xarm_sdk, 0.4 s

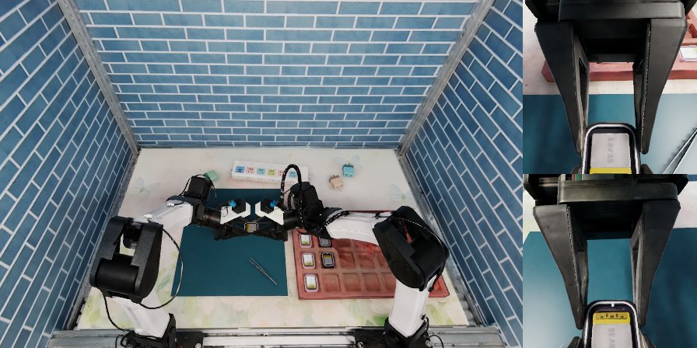R 304 60 108, 1 91 -40, 100 -1 0, 36. L 304 96 106, 1 -86 -51, -100 -1 0, 36. Camera -121 65 881, 64 -2 -77, -1 -100 2
right.set_servo_cartesian([304.1, 60.2, 107.8, -179.5, -66.2, 88.9])
right.set_gripper_position(326)
left.set_servo_cartesian([304.1, 96.1, 106.0, -179.9, -59.6, -89.6])
left.set_gripper_position(332)

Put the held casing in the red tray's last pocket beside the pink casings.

right.set_servo_cartesian([305.2, 60.2, 107.9, -181.0, -66.2, 90.3])
right.set_gripper_position(266)
left.set_servo_cartesian([304.3, 96.2, 106.0, -180.3, -59.3, -89.3])
left.set_gripper_position(508)
